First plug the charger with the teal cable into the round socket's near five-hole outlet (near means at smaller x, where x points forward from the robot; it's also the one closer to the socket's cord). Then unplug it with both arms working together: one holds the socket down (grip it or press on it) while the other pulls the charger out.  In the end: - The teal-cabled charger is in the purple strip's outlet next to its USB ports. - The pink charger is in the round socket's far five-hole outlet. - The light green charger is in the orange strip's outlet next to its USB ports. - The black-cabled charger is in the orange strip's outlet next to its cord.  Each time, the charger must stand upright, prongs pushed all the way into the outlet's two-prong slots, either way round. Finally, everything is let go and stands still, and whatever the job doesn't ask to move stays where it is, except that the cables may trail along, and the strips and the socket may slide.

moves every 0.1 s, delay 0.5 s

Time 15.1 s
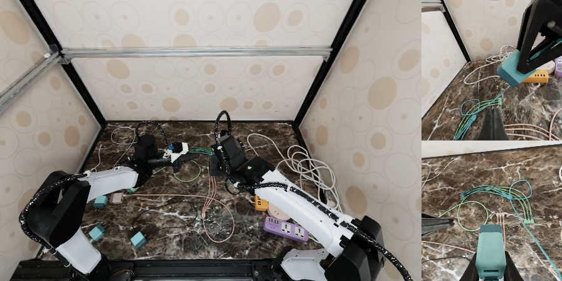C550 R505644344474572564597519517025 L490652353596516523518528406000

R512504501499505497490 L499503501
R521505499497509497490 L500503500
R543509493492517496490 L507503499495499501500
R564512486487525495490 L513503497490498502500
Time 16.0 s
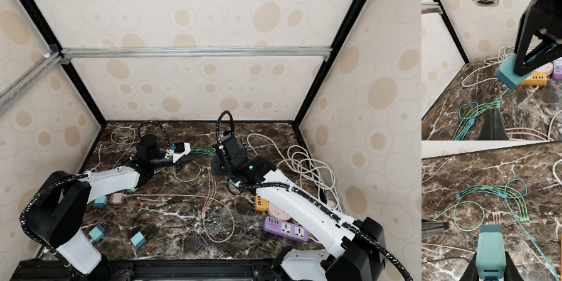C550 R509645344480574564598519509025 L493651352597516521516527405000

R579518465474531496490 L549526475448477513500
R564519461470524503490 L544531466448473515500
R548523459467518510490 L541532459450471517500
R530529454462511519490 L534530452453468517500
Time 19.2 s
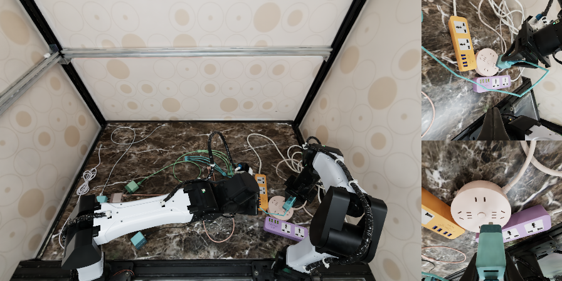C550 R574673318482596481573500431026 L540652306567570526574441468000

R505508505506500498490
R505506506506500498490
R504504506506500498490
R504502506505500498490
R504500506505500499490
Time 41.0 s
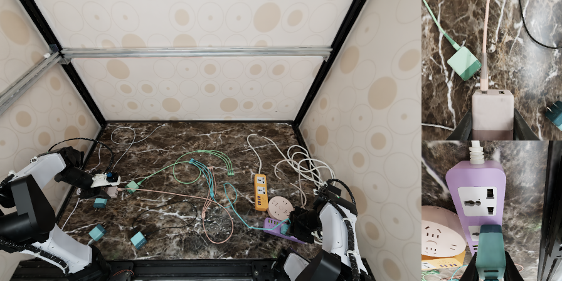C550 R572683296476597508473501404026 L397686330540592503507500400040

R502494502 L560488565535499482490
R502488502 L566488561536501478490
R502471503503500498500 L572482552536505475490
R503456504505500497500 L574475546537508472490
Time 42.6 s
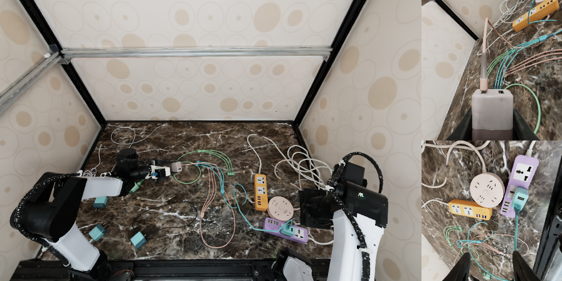C550 R569647303488594531496531405048 L466673355590526536510566426040

R456475569524459492500 L502496495505503497490
R451476568524460493500 L502496496505502497490
R442477564525460495500 L502496497505502498490
R435478560525460496500 L501495499505501498490
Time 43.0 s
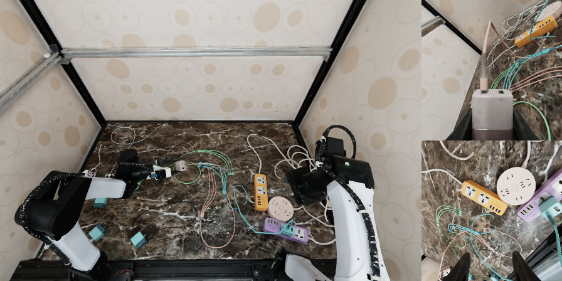C550 R564644319482594531535535413048 L470668354593517532511570430040

R427479555526460498500 L501494500505501499490
R423479552526460499500 L500496501504500499490
R419480545526461500500
R417480540526462501500
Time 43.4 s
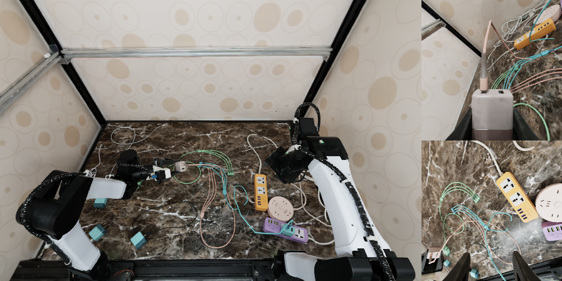C550 R550641336475591533569541441048 L470668353594515531511571430040

R413481530526464503500
R411481523525465504500
R411482517525466505500
R410482516525467506500
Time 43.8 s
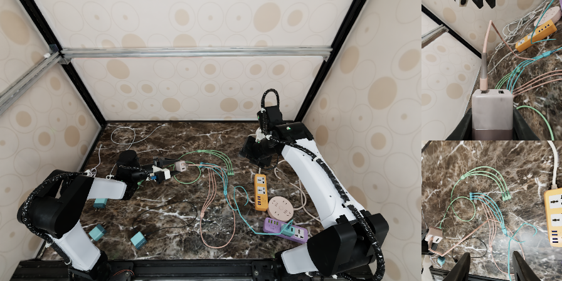C550 R528641348465588533588543480048 L471666353595512530512574433040

R419487514522471507500
R426491512520475507500
R446496510517483508500
R462499508514490508500
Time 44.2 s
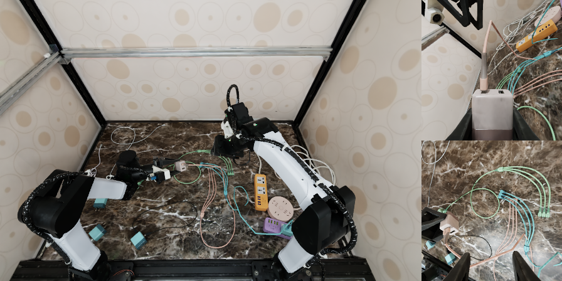C550 R503642353455584529589541519048 L471666353595512530512574434040

R475495509512494508500
R481495508509497508500
R483489509509497508500
R484487508508498507500
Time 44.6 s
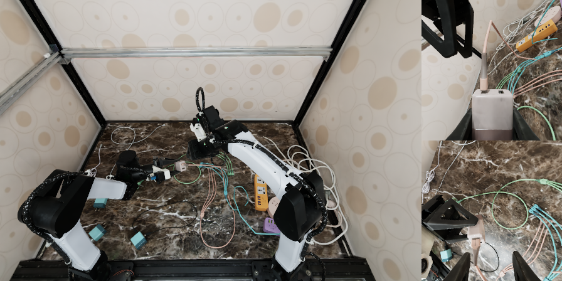C550 R481646353447581525579537548048 L471666353595512530512574434040

R486485508508498507500
R486485507507498507500
R487486507507498506500
R487486507507498506500
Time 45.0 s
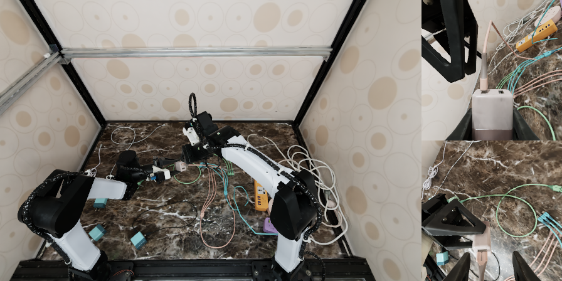C550 R477650353445580525576536554048 L471666353595512530512574434040

R489487506506498506500
R491489505505498505500
R494492504504499504500
R497494502502499502500
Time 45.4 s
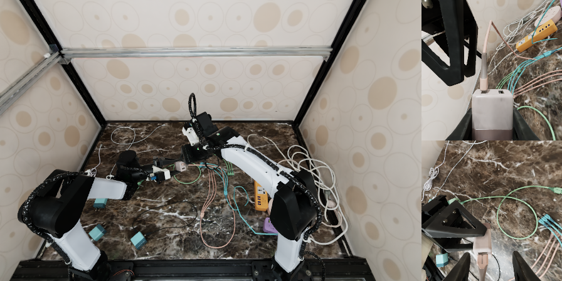C550 R476650353444579526576536554048 L471666353595512530512574434040

R499497500
R500498499
R500498499
R500498499
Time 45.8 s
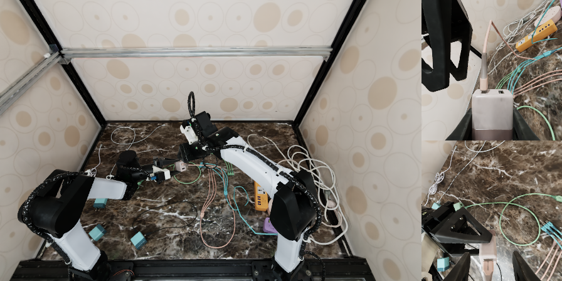C550 R474647355441576529574536557048 L471666353595512530512574434040

R500498499
R501498499
R501498499
R501498500
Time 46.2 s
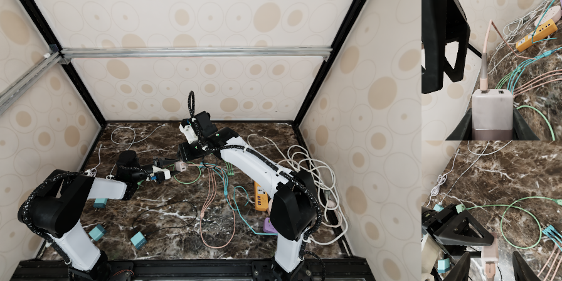C550 R473647355440575529573536558048 L471667353594512531512574434040

R501498500
R501498500
R501498500
R500504496
R500510492
R498521486
R496528484
R493527490
R491523499503503502500
R492514506504504502500
R493510508504504502500
R495507507503503501500
R498508505501503500500
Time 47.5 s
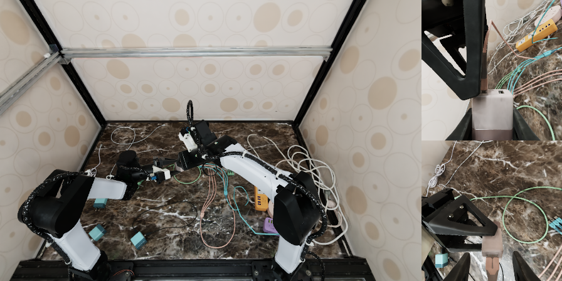C550 R473654349441576525572537559048 L471667353594512531512574433040

R500510504500503499500
R500511503499503499500
R500511503499503499500
R500511503499503499500
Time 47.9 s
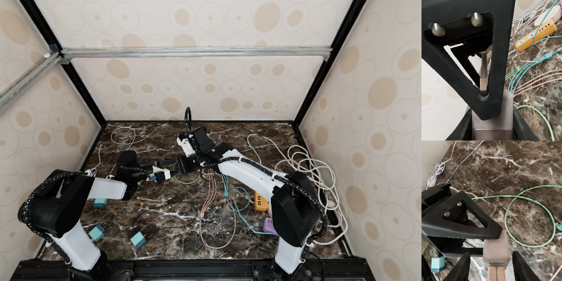C550 R470657348439574528571536560048 L471667353594512531512574433040

R501511502
R501510501
R501509501
R501508500
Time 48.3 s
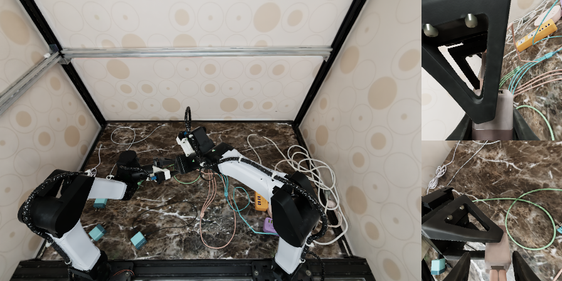C550 R470657349438573529571536560048 L471667353594512531512574433040

R501507500
R501504499
hold
hold
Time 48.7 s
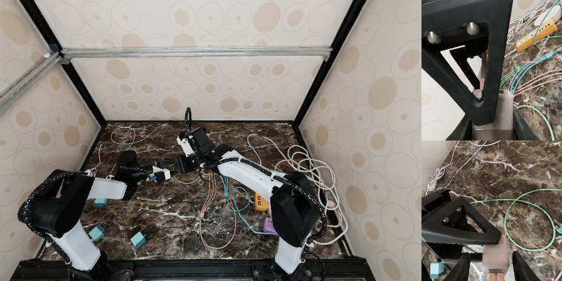C550 R470658349439573530572536559048 L471667353594512531512574433040

hold
R501500499500500500460
R501500499500500500460
R500499500500500500472
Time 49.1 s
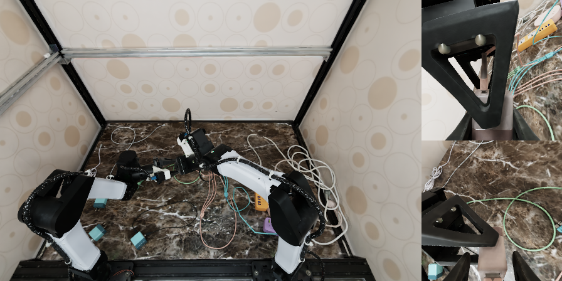C550 R470659350440574530573536558048 L471667353594512531512574433040

R500499499500499500476
R500499499500499500476
R500499499500500500476
L500499500500500500530
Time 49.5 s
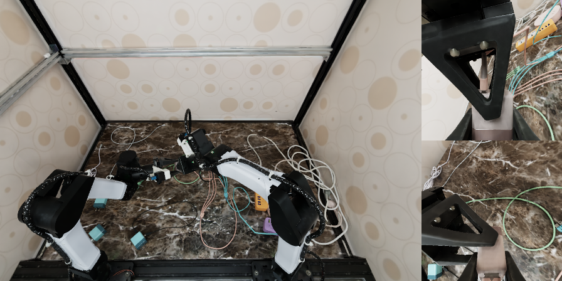C550 R470660350440574530573536558027 L471667353594512530512574433040

L500499500500500500530
R500499500 L495499498500500500527
L490498497
R503494498 L478497493499500500500
R506490496 L465496489498499501500
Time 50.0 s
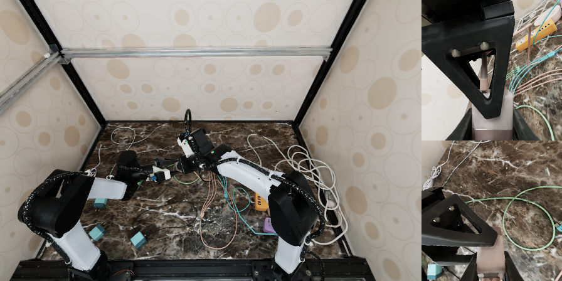C550 R470660350440574530573536558025 L471667353594512530512574433041

R516481491501501500490 L457500494492494502500
R525470487502503500490 L457505499486490503500
R541463489506512497490 L457516506476484505500
R553461495510520495490 L456524509469479506500
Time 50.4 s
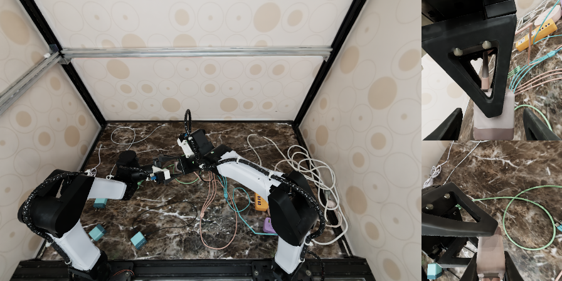C550 R470660349440574530573536558025 L469667353594512531512573433068

R566471503513530491490 L453528510465475507500
R574481509514538488490 L450528509464472508500
R579487513515543485490 L448528501462471509500
R583487515516546484490 L446528492461471509500
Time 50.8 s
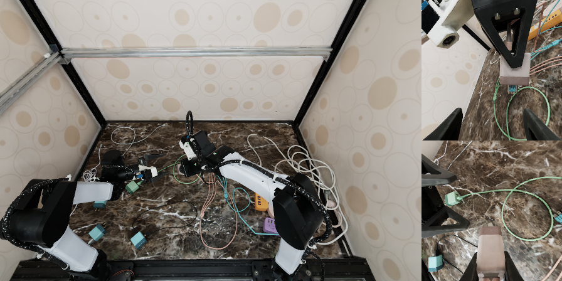C550 R474659346442576529575535557026 L456665355590516540518571432068

R585485514516547485490 L446527480460471510500
R586484511516546485490 L445527470459471510500
R588487504509544488490 L448528459458472510500
R589490497502542491490 L450529451458474509500
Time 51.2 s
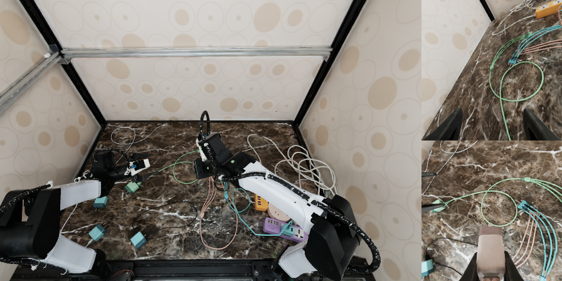C550 R491651343458576549589523539025 L441672358577535553532551420068

R591496486490538497490 L458528448462477508500
R589500475480534503490 L465525448466481507500
R581502467472529509490 L476517457474486506500
R569504461468524515490 L483510467480490504500
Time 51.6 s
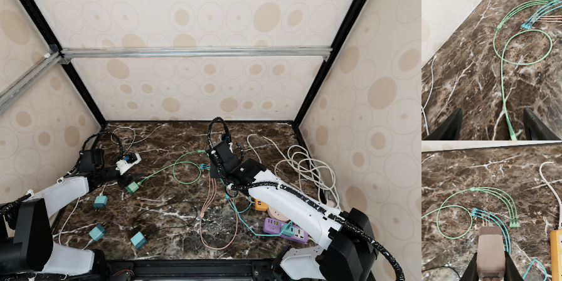C550 R511651345494574567600506502026 L423678355555561557553528420068

R551511457465519520490 L491504479488494502500
R537517455463515523490 L495500486492497501500
R522522457462510526490 L497498490495498501500
R513523458462508529490 L498497493496498500500
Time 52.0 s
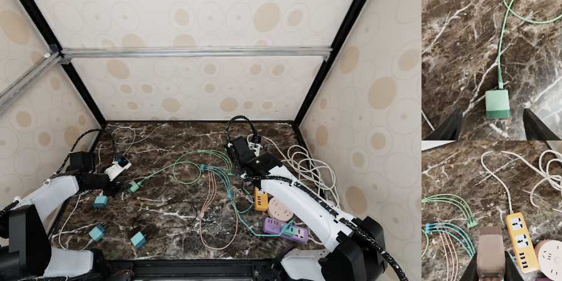C550 R537652343520581555594500465026 L410686343538582544569507428068

R507523462467505527490 L499496494
R505521466472504525490 L499496495
R504520474480501519490 L499497495
R505521479486500514490 L499498496
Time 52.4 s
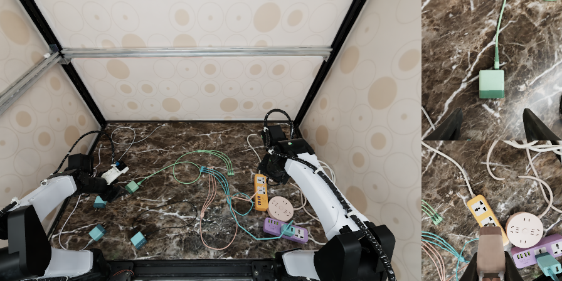C550 R557656336513597521581502441026 L407688337533587536572501431068

R504521482491499509490 L500499498
R504520486494498506490
R503513491497498504490
R503508494497499503490
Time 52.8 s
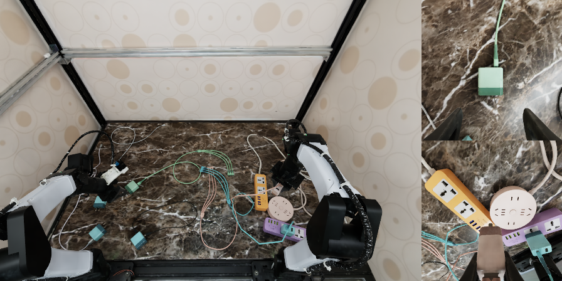C550 R564666329490599491573501432026 L407687336532588535573500432068

R501503494497499503490
R501501492496500503490
R500500491496500503490
R500500490496500502490
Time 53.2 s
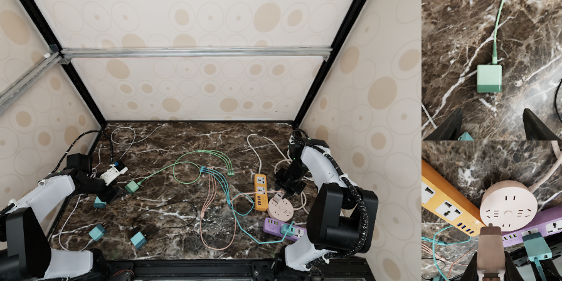C550 R567673326483597484573502432026 L407687335532588534574499432068

R499500490496500502490
R499500490495500502490
R499499491496500502490
R499499492496500502490
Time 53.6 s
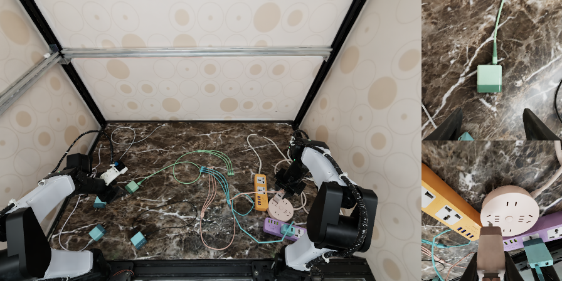C550 R567674326482597485574503432026 L407687335532588534574499432068

R499499494497500501490
R499500496
R499500498
hold
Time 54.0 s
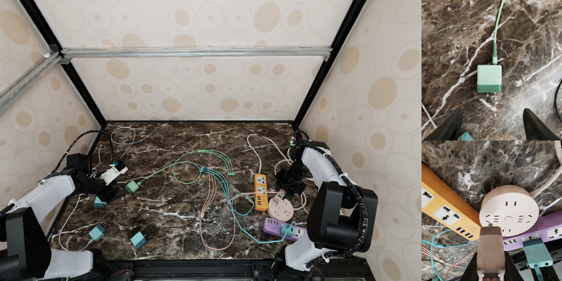C550 R567674326482597484573503432026 L407687335532588534574499432068

hold
hold
hold
R501504501 L502505504501501500493
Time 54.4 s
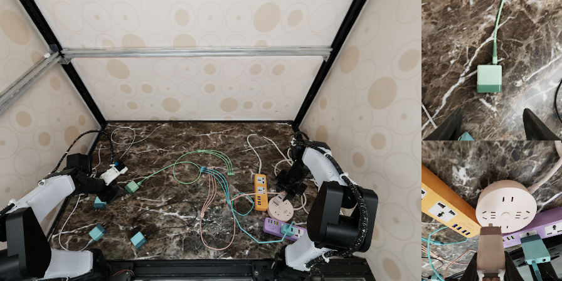C550 R567674324481596482573502432026 L407687335532588534574499432068

R502507501500499499490 L503510507501501500493
R503510501 L506520511500500500495
R504512503 L510529513
R504510504 L511533511
R505509505 L509532509
R505506506502500498490 L507528507
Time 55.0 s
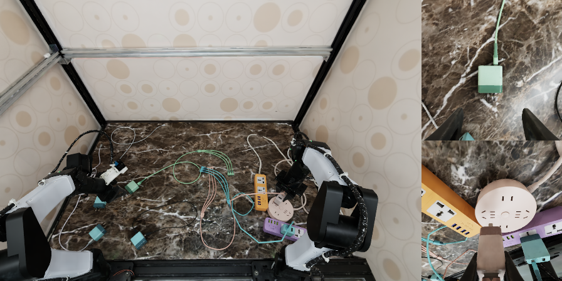C550 R567674324480596481573501432026 L407687336532588535574500432065

R505505506502500498490 L506524506
R504504505 L505520502
R504502504502500498490 L504517499
R504502504502500498490 L502514497
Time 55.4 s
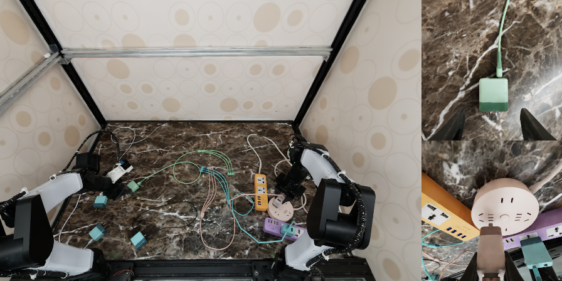C550 R567677323480596479574501433026 L409693341533588535573500432062

R504501503 L502512495
R504501503 L502511493
R504501503 L502511492497500500500
R503501502 L502511492497501500500
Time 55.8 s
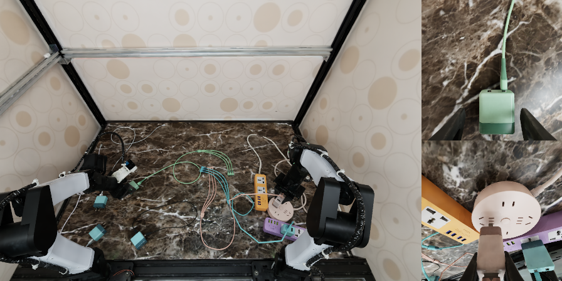C550 R567678323480596479574501433026 L411698344532587536573501432062

R502500501 L502511491496501500500
L502510492497501500500
L502506495
L501503497
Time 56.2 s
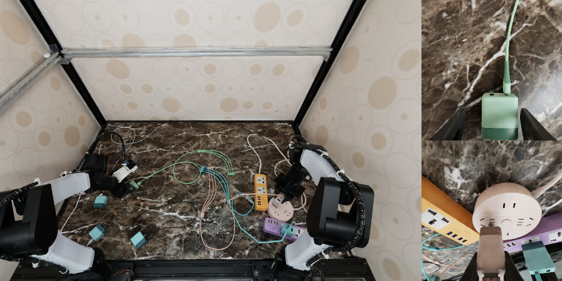C550 R567679324480596480574501433026 L411698345532587537574502433062

hold
hold
hold
R501501500 L500500500500500500460
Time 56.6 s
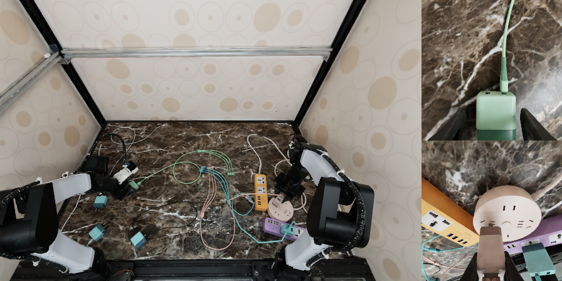C550 R568679324481596481574501432026 L411700343532588535574500432062

R501503499499500500490 L500500500500500500460
R501504499 L500500500500500500460
R500504500498499501490 L500500500500500500460
R500505500 L500500500500500500460
R500505499497500501490 L500500500500500500460
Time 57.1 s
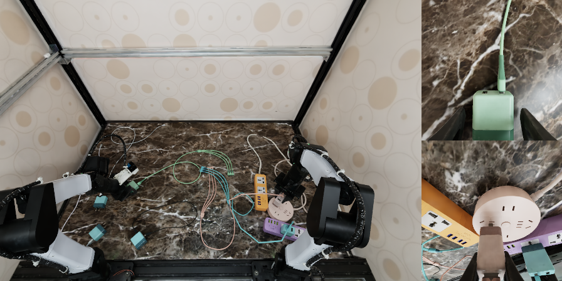C550 R568679324481596481574501432026 L412701343532588535574500432053

R500504500
R499503500
R499502500
hold
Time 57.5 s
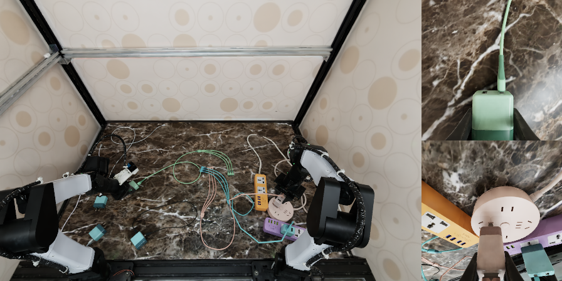C550 R568679324481596480574501432026 L412701343532588535574500432040

hold
hold
hold
hold
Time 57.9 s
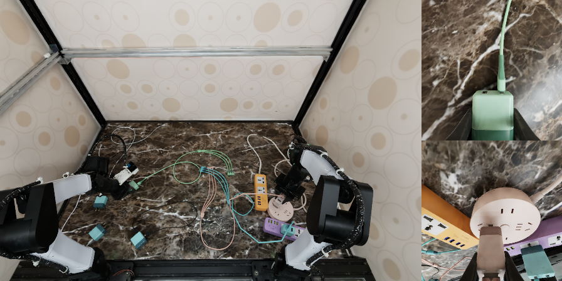C550 R568680324481596479574500432026 L412701343532588535574500432040

hold
R500501500 L500496500
R500504500501499500490 L500491500
R500506500502499499490 L500480500
R500509500 L500469500
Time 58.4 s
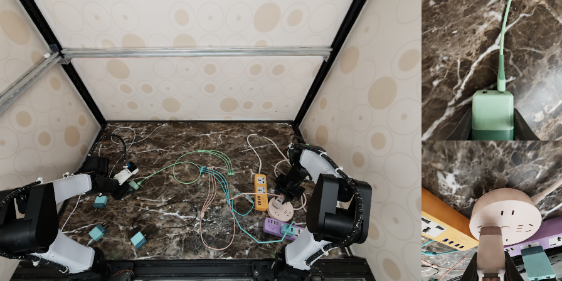C550 R568681324480596478574499432026 L412701343532588535574500432040

R500511499503499499490 L500459502
R500511499503499499490 L500453503
R500512499503499499490 L500461501
R500513500 L501470497
R500514500 L501481496
R500515500 L501486497
R500511500 L501487500
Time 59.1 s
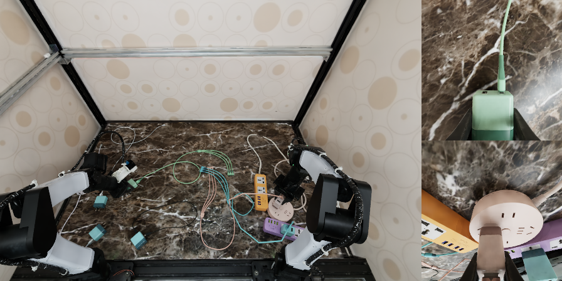C550 R568682324481596479574500432026 L411695343532588534574499432040

R500511500 L500486502
R500511500 L500486504
R500510499 L500486504503500500490
R500510499 L500487504503500500490
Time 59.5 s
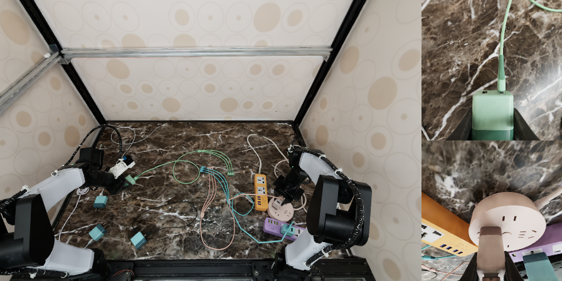C550 R568683324481596480574501432026 L411689343532589533574498432040

R500511499 L500492503
R500511500 L500497500
R500511500
R500511499
